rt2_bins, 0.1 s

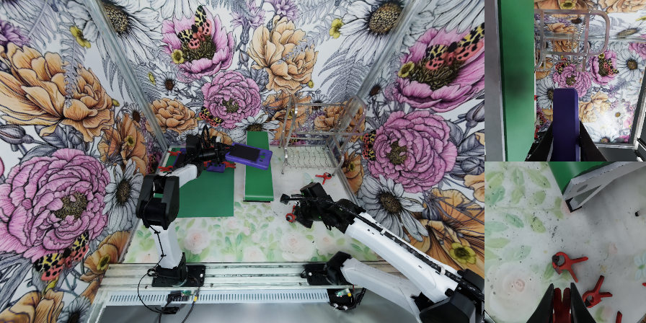R 212 -177 134, 39 22 -89, 84 -48 25, 18. L 470 94 253, 26 -96 -3, 4 -1 100, 22. Camera -65 58 796, 65 -1 -76, -1 -100 0

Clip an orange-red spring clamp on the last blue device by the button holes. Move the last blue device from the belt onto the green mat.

0 129 137 136 129 118 139 255 128 128 128 128 128 129 255
